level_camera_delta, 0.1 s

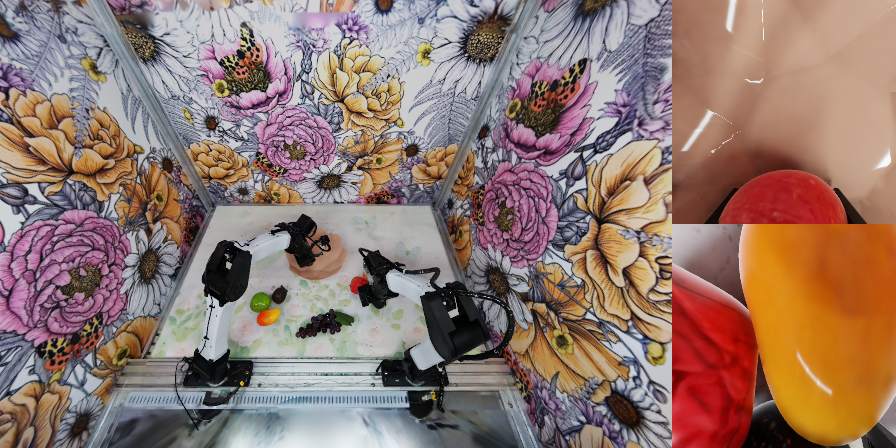R 148 871 378, -4 99 15, 96 0 29, 89. L -118 862 542, 16 96 21, 43 12 -89, 58. Camera 889, 0 76 65, 100 0 0

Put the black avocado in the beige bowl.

R500500500500500500499 L508496506502501496459
